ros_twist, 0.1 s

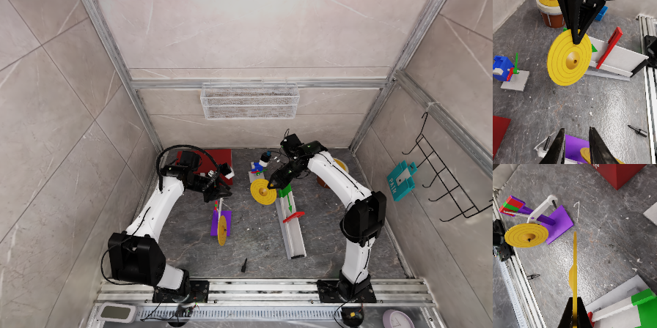R 339 -35 213, -6 58 -81, 77 -49 -40, 3. L 299 135 239, 13 -78 -62, -97 -23 8, 24. Camera -116 60 901, 64 0 -77, 0 -100 0

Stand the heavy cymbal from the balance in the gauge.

right_twist: {linear: {x: 0.022, y: -0.044, z: 0.020}, angular: {x: -0.30, y: 0.11, z: -0.62}}
right_gripper: {position: 0.000}
left_twist: {linear: {x: 0.000, y: 0.000, z: 0.000}, angular: {x: 0.00, y: 0.00, z: 0.00}}
left_gripper: {position: 0.025}
